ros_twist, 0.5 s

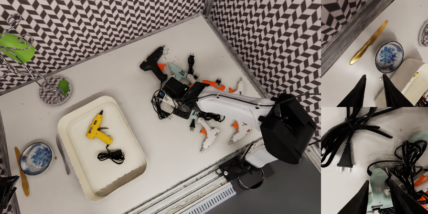R 317 -187 26, 20 -9 -98, 63 -75 20, 43. L 311 481 106, 35 -11 -93, 67 -67 33, 35. Camera 146 5 750, 28 -14 -95, -45 -90 0

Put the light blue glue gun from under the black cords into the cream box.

right_twist: {linear: {x: -0.002, y: 0.000, z: 0.001}, angular: {x: 0.01, y: 0.00, z: -0.01}}
right_gripper: {position: 0.000}
left_twist: {linear: {x: 0.000, y: 0.000, z: 0.000}, angular: {x: 0.00, y: 0.00, z: 0.00}}
left_gripper: {position: 0.036}
